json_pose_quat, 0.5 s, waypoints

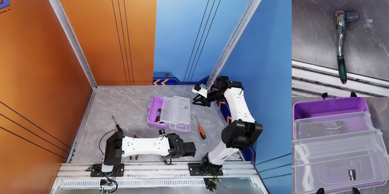R 349 -261 254, 27 63 -73, 92 -39 0, 29. L 69 -46 134, 25 5 -97, 24 -97 2, 24. Camera -142 63 873, 65 0 -76, -1 -100 -1
{"right": {"position": [0.349, -0.261, 0.254], "rotation": [0.204, -0.774, -0.514, -0.309], "gripper": 0.029}, "left": {"position": [0.069, -0.046, 0.134], "rotation": [0.008, -0.984, -0.122, -0.130], "gripper": 0.024}}

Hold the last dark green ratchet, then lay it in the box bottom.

{"right": {"gripper": 0.030}, "left": {"position": [0.101, -0.039, 0.048], "rotation": [0.013, -0.982, -0.137, -0.128], "gripper": 0.027}}
